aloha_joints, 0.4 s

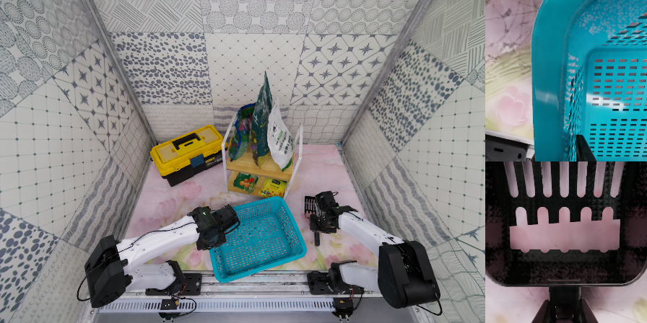R joints 8 71 32 -38 3 15, 215 -284 16, 21 -3 -98, -13 -99 0, 21. L joints -54 69 48 -67 -10 -70, 131 167 86, 13 6 -99, 27 -96 -2, 23. Camera -114 62 878, 63 -2 -77, -1 -100 2
[-0.946, 1.210, 0.846, -1.164, -0.166, -1.216, 0.24, 0.134, 1.244, 0.551, -0.660, 0.060, 0.260, 0.22]

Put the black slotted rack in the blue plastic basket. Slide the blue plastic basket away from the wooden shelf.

[-0.946, 1.210, 0.846, -1.164, -0.166, -1.217, 0.19, 0.127, 1.214, 0.566, -0.772, 0.054, 0.245, 0.16]
